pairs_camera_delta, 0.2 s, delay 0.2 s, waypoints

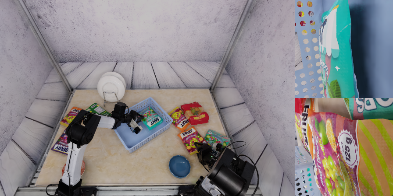R 292 292 893, -35 -26 90, 21 91 35, 46. L -38 138 1025, 83 7 55, -41 75 53, 16. Camera 893, -1 -66 -75

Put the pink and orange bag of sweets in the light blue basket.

R: position x=-5 y=-5 z=+12 rotation rx=-1.3 ry=+1.0 rz=+1.4 grip=-1 | L: position x=+5 y=-6 z=+8 rotation rx=+2.1 ry=+0.9 rz=-0.9 grip=-16
